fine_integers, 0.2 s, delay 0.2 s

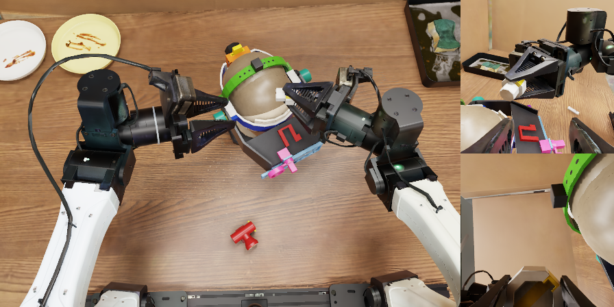R 354 -66 275, 55 83 -10, -11 -4 -99, 34. L 298 52 328, 19 -98 -11, -97 -21 15, 40. Camera 36 34 888, 33 1 -94, -3 -100 -3
35350,-6612,27537,-15926,5435,-3918,3383,29750,5188,32823,14998,-10535,11842,4030

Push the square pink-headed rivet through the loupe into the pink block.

32731,-3291,30916,-15268,4535,-2151,0,29750,5188,32821,14998,-10535,11842,3956
